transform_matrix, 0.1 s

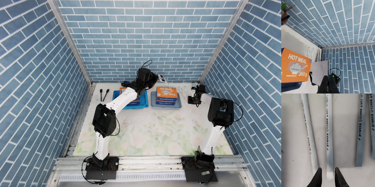R 482 -398 34, 48 -3 -87, -7 -100 0, 22. L 494 -59 318, 73 -62 -29, 5 -37 93, 1. Camera -131 69 876, 64 -1 -76, -1 -100 1
right matrix: 0.872 -0.070 0.484 0.482 -0.062 -0.998 -0.032 -0.398 0.486 -0.002 -0.874 0.034; gripper: 0.022
left matrix: 0.685 0.050 0.727 0.494 0.688 -0.370 -0.624 -0.059 0.238 0.928 -0.288 0.318; gripper: 0.001

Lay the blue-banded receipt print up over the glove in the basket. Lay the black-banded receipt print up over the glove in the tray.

right matrix: 0.870 -0.075 0.487 0.482 -0.066 -0.997 -0.035 -0.397 0.488 -0.002 -0.873 0.036; gripper: 0.021
left matrix: 0.749 0.000 0.663 0.505 0.613 -0.381 -0.692 -0.093 0.252 0.925 -0.285 0.297; gripper: 0.000
